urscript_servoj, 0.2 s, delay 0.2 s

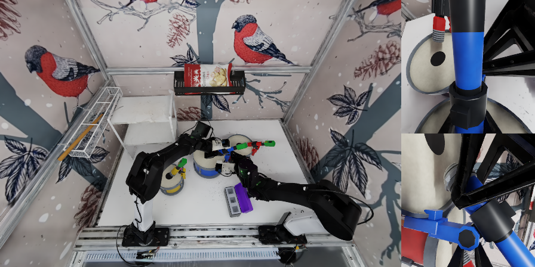R joints 43 79 28 34 32 -81, 340 -112 170, 95 17 -27, 27 5 96, 14. L joints -34 110 86 -25 34 54, 357 -52 166, 13 -75 -65, -96 6 -26, 29. Camera -124 59 879, 65 -1 -76, -1 -100 0
servoj([0.7528, 1.3860, 0.4954, 0.5953, 0.5577, -1.4197]) # right
rq_move(218) # right
servoj([-0.5961, 1.9226, 1.4967, -0.4400, 0.5890, 0.9345]) # left
rq_move(176) # left

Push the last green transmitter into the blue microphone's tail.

servoj([0.7568, 1.3879, 0.4973, 0.5897, 0.5466, -1.4177]) # right
rq_move(221) # right
servoj([-0.5952, 1.9180, 1.5041, -0.4758, 0.5402, 0.9401]) # left
rq_move(255) # left
